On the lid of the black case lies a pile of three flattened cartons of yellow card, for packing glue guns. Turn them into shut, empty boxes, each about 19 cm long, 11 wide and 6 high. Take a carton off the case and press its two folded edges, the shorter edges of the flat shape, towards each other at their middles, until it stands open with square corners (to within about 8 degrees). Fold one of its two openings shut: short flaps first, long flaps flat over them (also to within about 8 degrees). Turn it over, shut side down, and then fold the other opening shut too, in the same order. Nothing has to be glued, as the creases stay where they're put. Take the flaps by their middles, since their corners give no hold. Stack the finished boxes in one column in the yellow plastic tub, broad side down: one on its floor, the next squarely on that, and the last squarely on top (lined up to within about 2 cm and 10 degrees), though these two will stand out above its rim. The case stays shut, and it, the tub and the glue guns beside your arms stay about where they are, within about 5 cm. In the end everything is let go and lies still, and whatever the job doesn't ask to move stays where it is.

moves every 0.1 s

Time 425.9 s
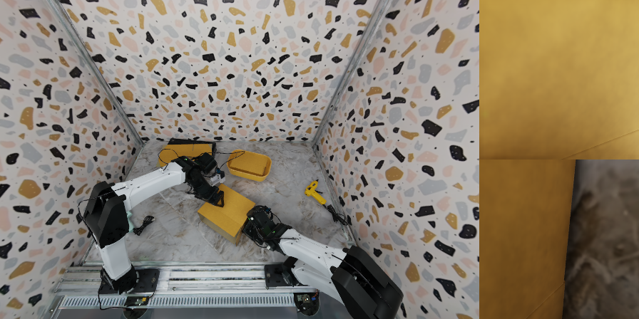C551 R509700308458584534575553461000 L477675328539591484577459452082

L499510499
L499508499
L499506499
L499506499
L499506499
L499506499
L499506499
L499506499
L499506499
L499506499
L499506499
L499506499
R506495496 L496502501
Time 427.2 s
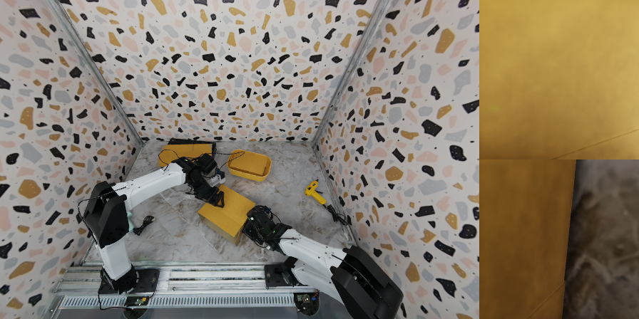C551 R509699308458584534575553461000 L477676328539591484577458452082

R512489492 L493499503
R520478487 L489492505502502502500
R527474482498499498500 L485485505505504503500
R528470480496498495500 L482477503513510505500
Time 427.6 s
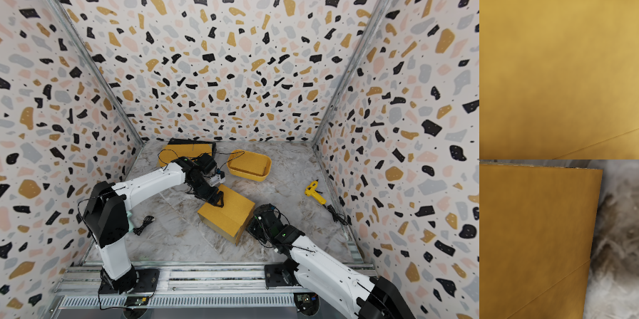C551 R512688308453579540571561463000 L476676328538591485576460449082

R527470478493497493500 L479470501522514506500
R521466480497490490500 L479464493531519508500
R517463483501484488500 L481462486537522508500
R513465488506477487500 L488467483538523507500
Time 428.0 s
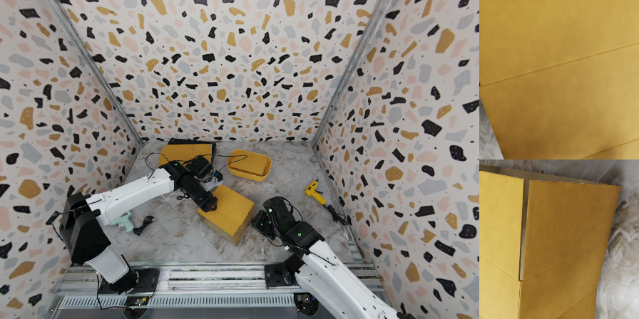C551 R516670308453578542575561472000 L470669324529596504566483427081

R510467494510473486500 L492473486538522506500
R507479505511472486500 L494479491536519506500
R502488514512471486500 L496482492536518505500
R498499528515468486500 L498481490538519505500
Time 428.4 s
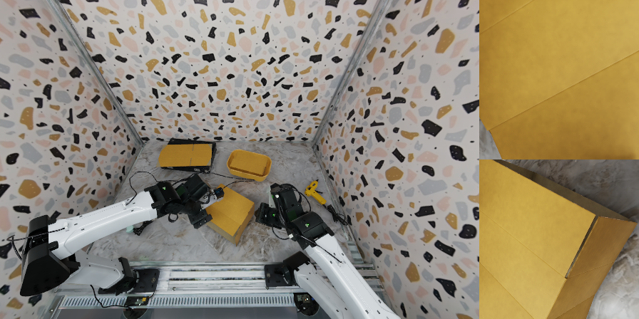C551 R517660312452577541584554498000 L468667315524593528546514412081

R493503539518465487500 L499479488540520504500
R489502551523462489500 L501477487543521503500
R486498558527460490500 L503476487545521503500
R484497561529460491500 L505478487545521502500
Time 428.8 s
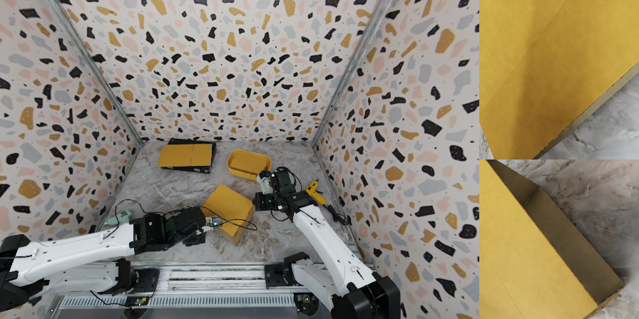C551 R515664328449578536585542531000 L467667304529580553517550415081

R483495560531459492500 L507479488545520501500
R482502553529462493500 L511483493542518500500
R482510544527464493500 L514484497540516499500
R480523529526465494500 L520487502538516498500
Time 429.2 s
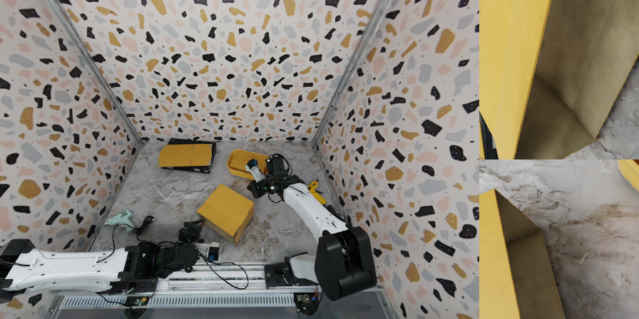C551 R510666344442573535570524567000 L467671298539560570490578439081

R478532521525466494500 L522489504538516497500
R481532512522471495500 L523486505533514495500
R484533504517476495500 L524483504528512493500
R488522498511483497500 L523474505519507490500
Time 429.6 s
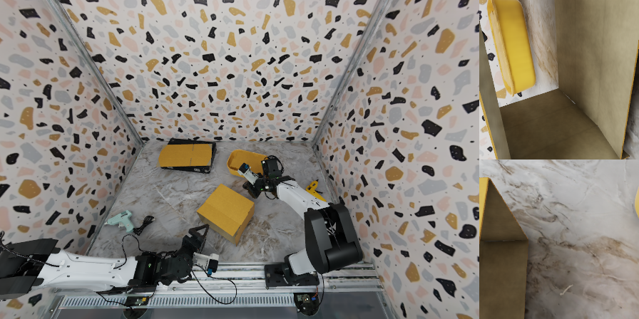C551 R505674349437570534552506585000 L470677298548542577475591466081

R492513497507488499500 L519469504511504488500
R495509495503493500500 L515470503506501488500
R497510492500495501500 L510477502503500491500
R498512491498496501500 L507482502502499492500
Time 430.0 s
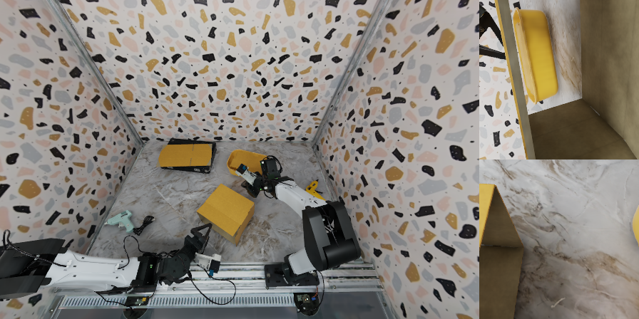C551 R504674351435568535547499588000 L473673299553534578478594474081

R498513489497497501500 L505484502501499493500
R499512491496497500500 L505486502501499494500
R500508494497498500500 L504489501500499495500
R500503497 L503492501500499497500
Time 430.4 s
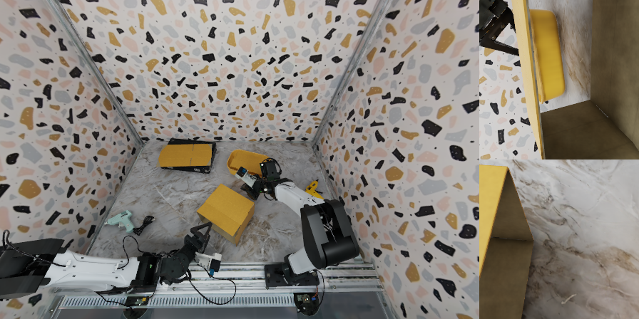C551 R503677348434568532545501590000 L473671299553532578481595474081

R500501498 L503494501
L502495501
hold
hold
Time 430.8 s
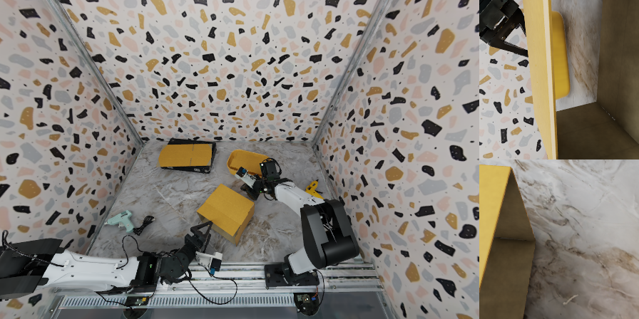C551 R503677348434568531544501590000 L474669299554530579484595475081

L500502499
L500503499
L499503500
L499503500
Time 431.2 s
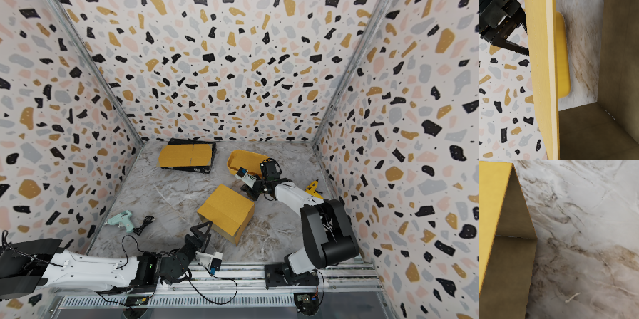C551 R503677348434569531544502590000 L474668299554530579484595475081

L499503500
L499503500
hold
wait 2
R498499498 L506501506501501499500
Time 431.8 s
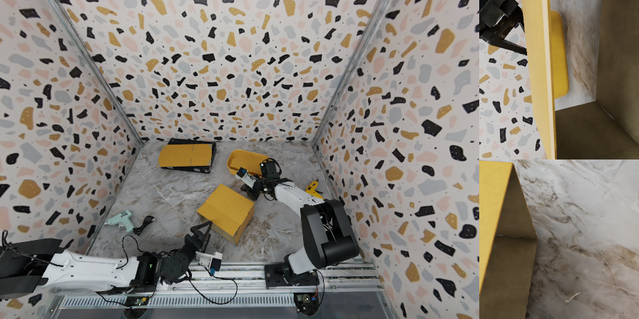C551 R503677348434569530544502590000 L474669299554531579483595474081

R496499496 L511501511503501498500
R493499491501501500500 L521499520505502497500
R490499487 L528495526507503495500
R490497487501503500500 L532491529508504492488
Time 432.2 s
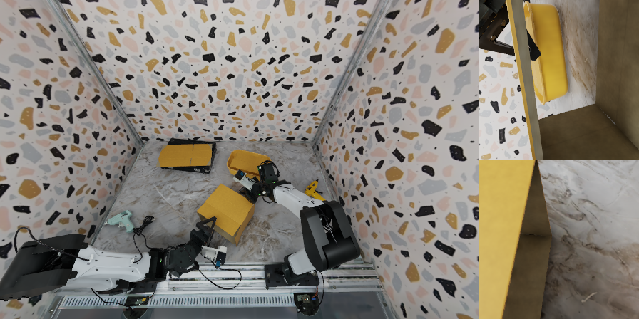C551 R502679345434570528543504590000 L477673305551531580481595476081

R491493491503504500500 L534488528509505490488
R495493498504504500500 L531488525509505489473
R498494500503504500500 L528489522508505490479
R500496503503503500500 L522489517507505491476
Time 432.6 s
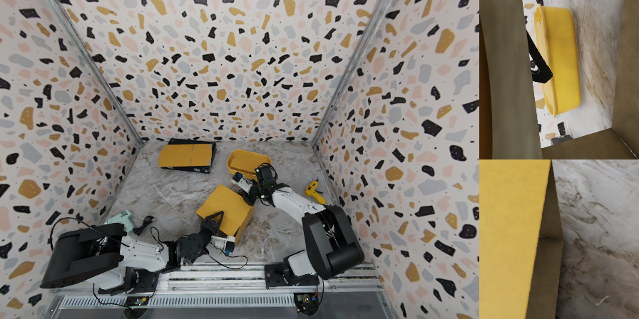C551 R499678342434569529544504590000 L484675315552524582485597481049

R500496502503503500500 L518489513506505492486
R500496502503502500500 L512490507505504494475
R500496502503502500500 L509491504504503496482
R499495502 L506491501503503497473
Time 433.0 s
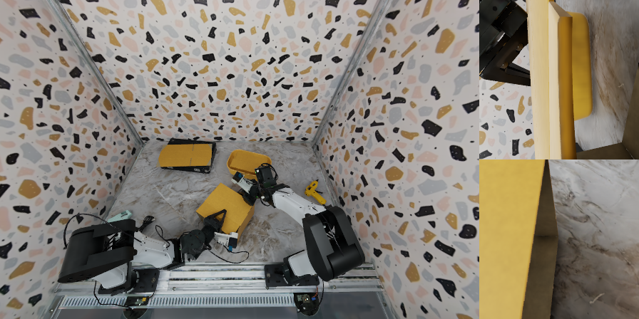C551 R500678343436570532546501589000 L487673318554518582490598485013

R498496500 L505491500503503498482
R498498499 L504492499502503499494
R498499499498498502500 L502496498501503501500
R500499501498498502500 L502496498501503501500
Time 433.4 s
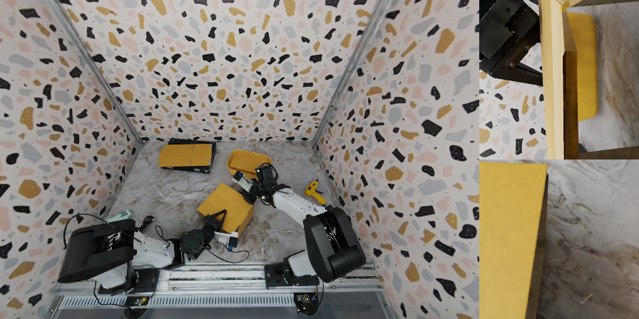C551 R501677344437569535547499588000 L488672318554516582492599486002

R502499504498498502500 L502496498501503501500
R501500504498498502500 L502498498501503501499
R500500503499498502500 L502498498501503501499
R500500504 L502499498501503501499
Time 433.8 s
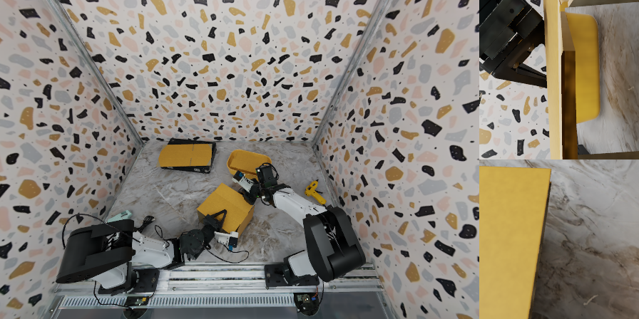C551 R500677343435569533547501588000 L488671318555516582492599486002

R501500504 L502499498
R501500505
R502500505
R501500505
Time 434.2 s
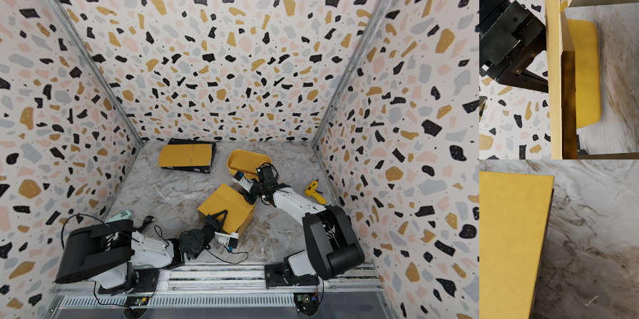C551 R500677344435568532546502589000 L489671318557516581491599487002

R501498504
R500499502
hold
hold
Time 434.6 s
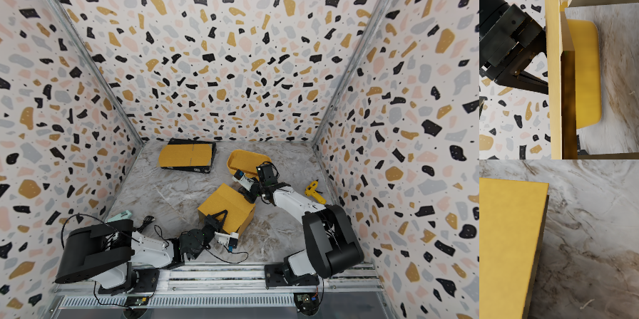C551 R500677345434568533546501589000 L489671318557516581491599487002

hold
hold
R505496502501498503500
R510491505502497507500
R518481511506494515500 L499499500
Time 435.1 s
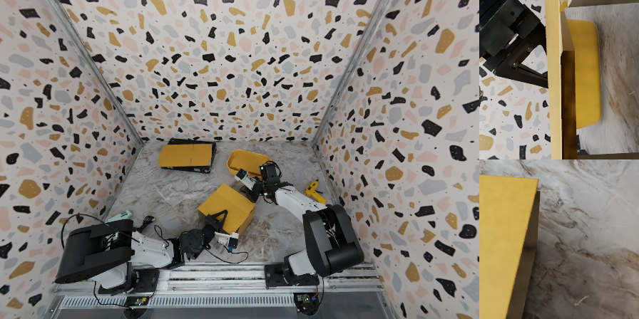C551 R503676346432565533545503589000 L489671318557516581491599487002

R521473514508490522500 L499498500
R515465518511487526500 L499489501500504499499
R506459519514485528500 L500480501501508499499
R489453519516483530500 L499465504502514497499
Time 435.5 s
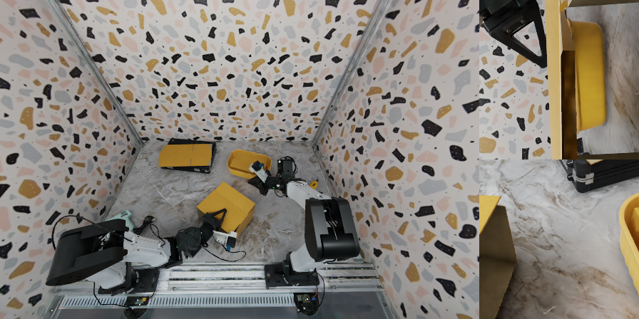C551 R511668354417545533540507591000 L488667318560514579492599488002

R477451519517482532500 L499456504502519497499
R470452520516484531500 L493459508502523498499
R468453519515485530500 L489465510502526500499
R473459512513488523500 L485477513501528502499
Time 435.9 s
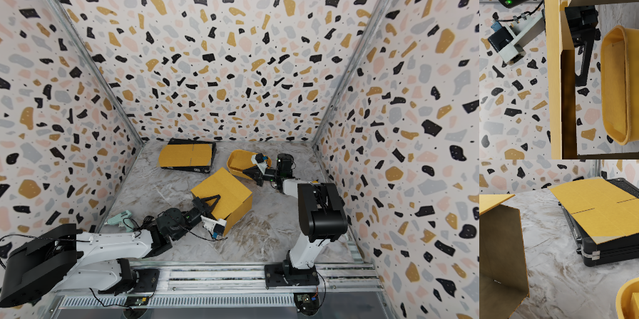C551 R504659362404515525526506596000 L481650326572506569498600494002

R479465506510491518500 L483484514501531503499
R488472501508494511500 L481483514501534501499
R493478498506497507500 L481476515502536499499
R496483498505499504500 L483471511503536497499
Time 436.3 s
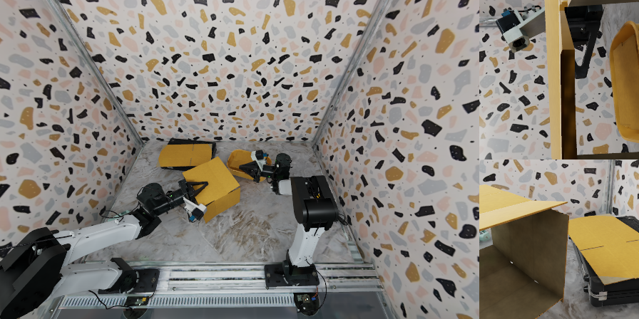C551 R501653363402503520520503598000 L469644337585504553497600496002

R496490499503500502500 L486475508502536497499
R496495500 L492486501500531499499
R496498500 L494492498499526500499
R497498500 L500497493498518500499
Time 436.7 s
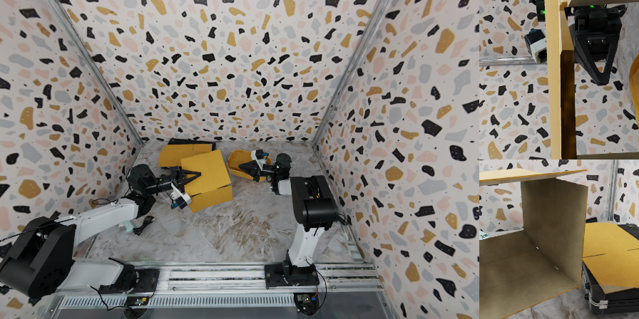C551 R500651362402501518518501598000 L464637341595500531500600500002

L503499494498512500499
L504502496497507501499
L503502501497504501499
L503502504497502501499
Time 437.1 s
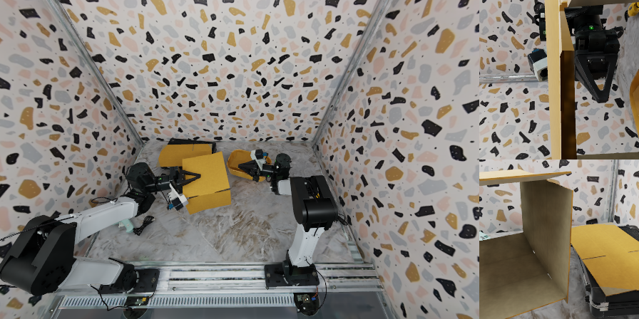C551 R500651362402501519519501598000 L464637338597500523500600500002

L503502505
L502502505
L501503503
L500502501
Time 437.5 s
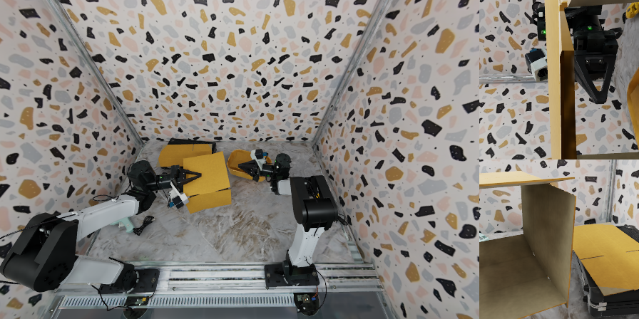C551 R500651362402501519519501598000 L465637340597501522499600498002

hold
hold
hold
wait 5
R495499507
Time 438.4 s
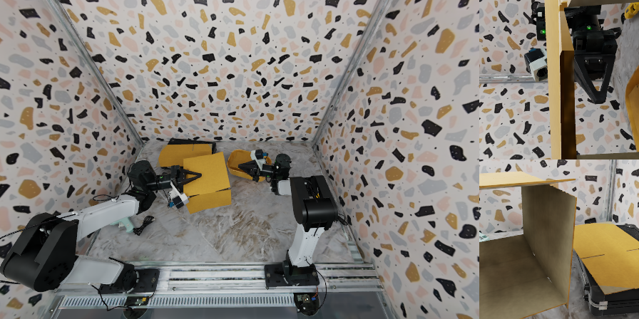C551 R500651362402501519519502598000 L465638340597502522499600497002

R490498514
R478496529
R471496543
R465500544
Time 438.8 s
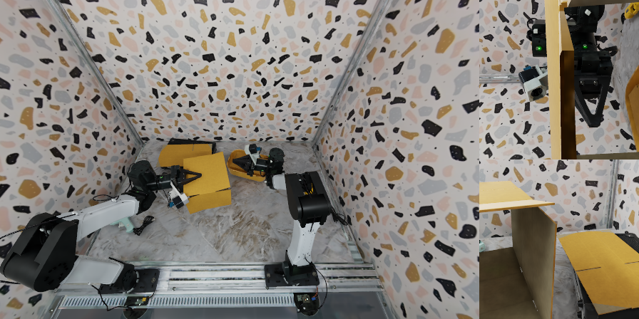C551 R492649369401500517517500599000 L465638340597502522499600497002

R464503538498502500500
R465504522497502500500
R466504511498503500500
R475505496498503499500
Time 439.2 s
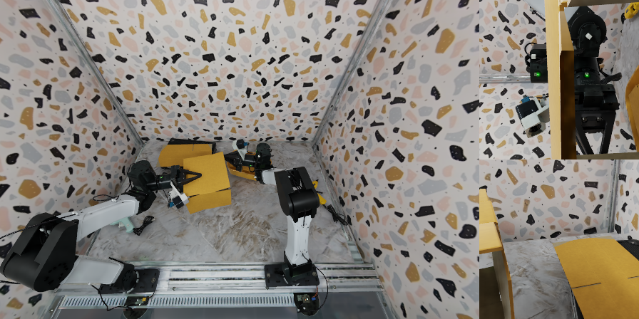C551 R480649373401501517517502599000 L465638340597502522499600497002

R483504488
R494504479
R499499473502502500500
R493493473505501501500
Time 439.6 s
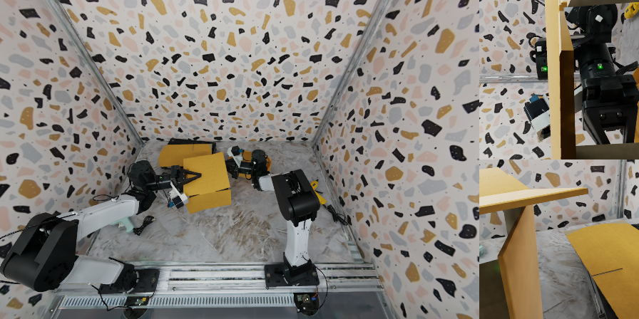C551 R477654366402505518519508598000 L464638340597502522499600497002

R486492476507501502500
R482493483507501502500
R482494488507501502500
R494490494507501502500
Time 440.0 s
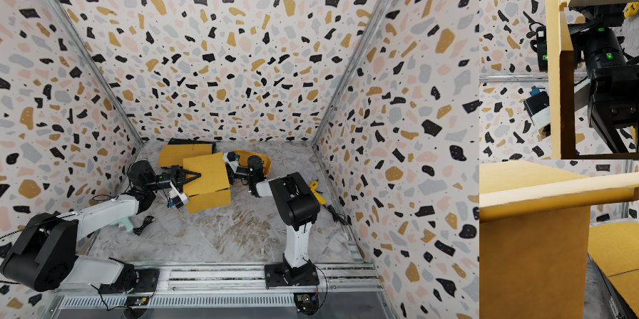C551 R473655361402504521521507598000 L464638340597502523499600497002

R502489493506500502500 L502499500
R519487489506498502500 L502499499
R535484487506497502500
R543483479506497502500
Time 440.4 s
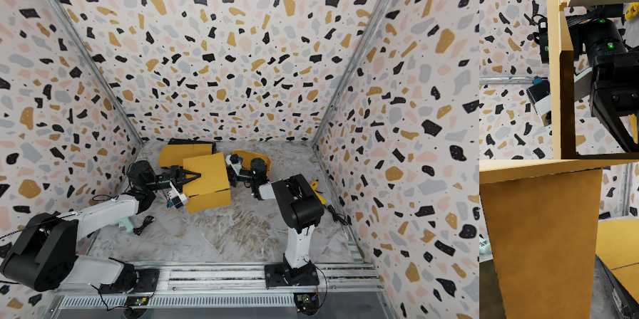C551 R478656358402504521521507597000 L464637339598501522499600497002

R547481476507498502500
R538483458506497502500
R531485447506496501500
R526488437506495501500
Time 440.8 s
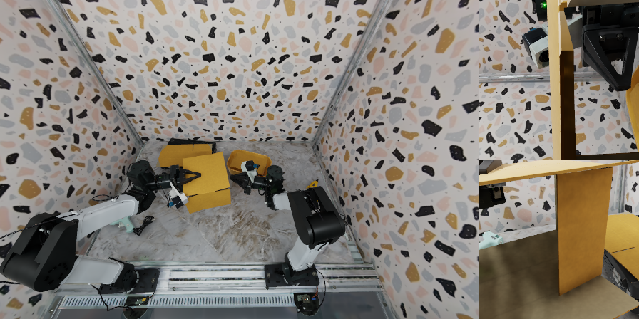C551 R492653346403504522522507597000 L464637340597501523499600498002

R524488436506496501500
R520490439506497501500
R515492441505497501500
R506493449504497501500
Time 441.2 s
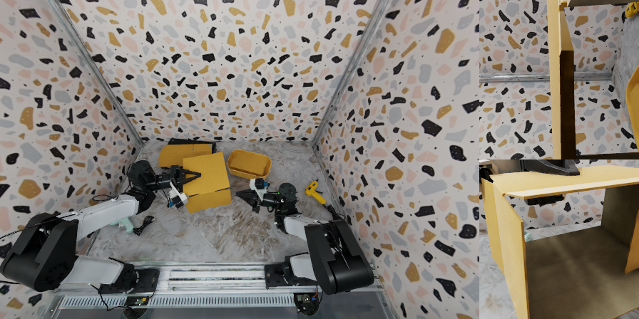C551 R498651327402502521521503598000 L464637340597501523499600498002

R499497458
R487499473
R478502483
R475503503497502500500
